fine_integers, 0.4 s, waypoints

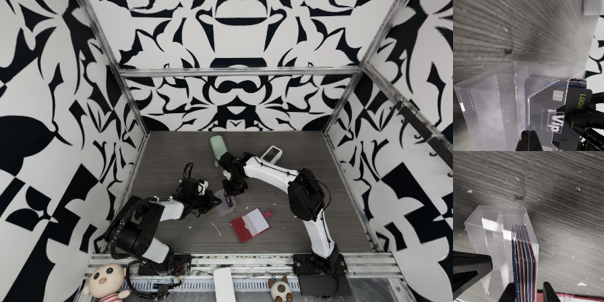R 276 40 73, -8 19 -98, 33 -92 -21, 23. L 252 96 47, 26 -77 -58, 19 -55 82, 0. Camera -122 64 896, 62 0 -78, 0 -100 0
27554,4036,7348,-28955,-5031,719,2271,25181,9615,4651,21644,3640,1845,0

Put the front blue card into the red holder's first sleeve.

27583,3947,7913,-28831,-4968,563,2208,25266,9680,4644,21698,3823,1871,0
